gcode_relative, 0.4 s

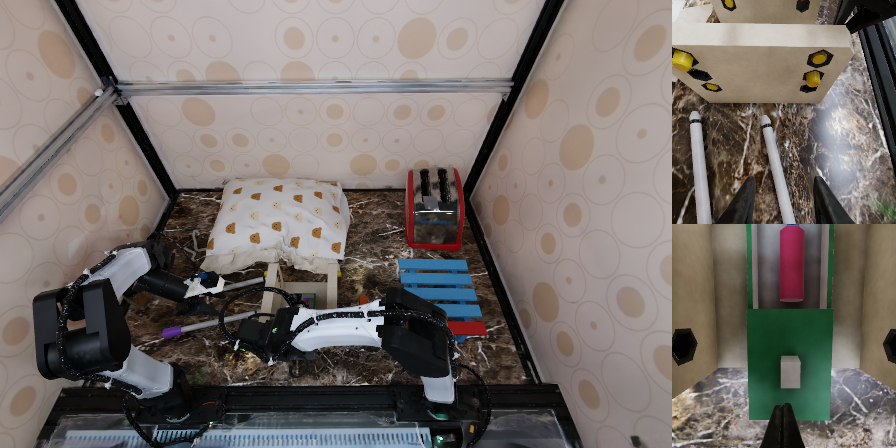R 127 38 66, 34 0 -94, -1 -100 0, 3. L 213 243 115, -3 -71 -71, -100 3 1, 40. Camera -151 -56 866, 64 -1 -76, -1 -100 0

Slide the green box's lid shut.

T1 G91 G1 X0.2 Y0.2 Z0.5 A0.0 B0.0 C0.0 S2.3
T2 G91 G1 X0.0 Y0.0 Z0.0 A0.0 B0.0 C0.0 S39.9
